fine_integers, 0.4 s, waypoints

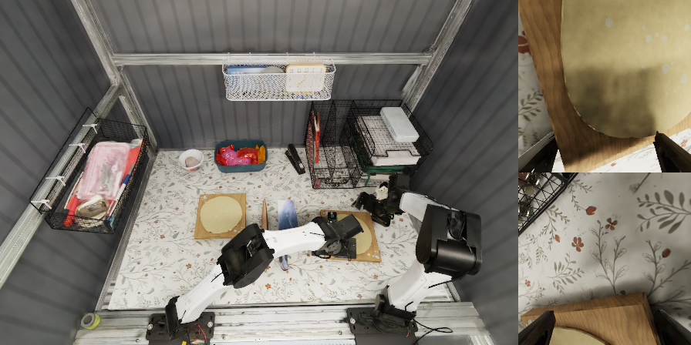R 364 -353 38, 39 22 -90, -42 -82 -39, 88. L 214 -210 29, 16 -37 -92, -22 -92 33, 88. Camera -117 65 882, 63 -1 -77, -2 -100 -1
36372,-35307,3824,-26834,7239,-4638,8780,21409,-20960,2879,27553,-2682,2851,8780

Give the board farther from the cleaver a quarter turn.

36159,-33199,3101,-26892,6610,-4098,8741,19814,-22876,3668,26817,-2037,2855,8780
